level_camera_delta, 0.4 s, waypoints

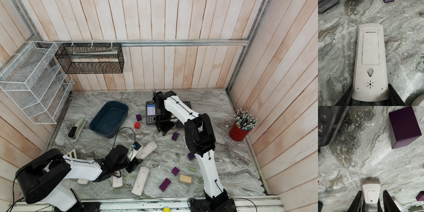R 9 818 497, -14 98 -16, 68 -3 -74, 32. L -121 875 376, 55 66 51, 68 0 -74, 49. Camera 891, -1 77 64, 100 1 0

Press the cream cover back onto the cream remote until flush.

R498485502503499501499 L502476502502500498493
